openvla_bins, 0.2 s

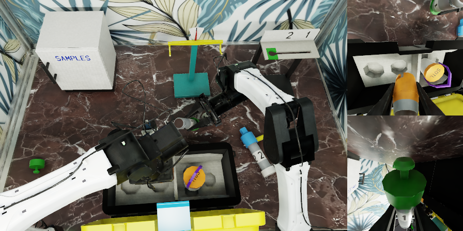R 44 25 811, -84 52 15, 48 84 -24, 32. L -38 147 690, 17 32 93, 98 -13 -14, 42. Camera 843, 0 -45 -89

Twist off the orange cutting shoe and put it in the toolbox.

128 128 128 128 128 128 42 128 134 139 122 121 132 54
